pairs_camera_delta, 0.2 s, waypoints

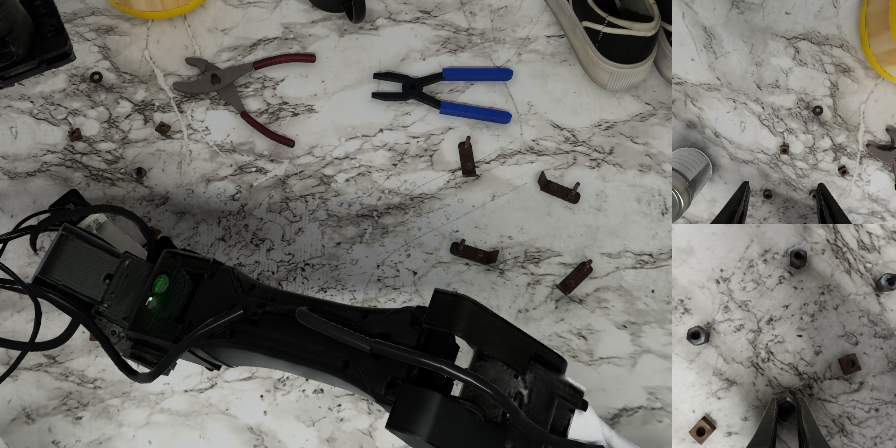R -208 60 878, -33 -7 94, 75 -63 22, 12. L -304 -156 852, -8 14 99, 91 -39 13, 47. Camera 858, -1 -35 -94

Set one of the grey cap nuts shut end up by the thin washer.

R: position x=+27 y=+3 z=-28 rotation rx=+0.3 ry=-0.3 rz=+0.1 grip=-12 | L: position x=+0 y=+0 z=+0 rotation rx=+0.2 ry=+0.2 rz=+0.0 grip=-1
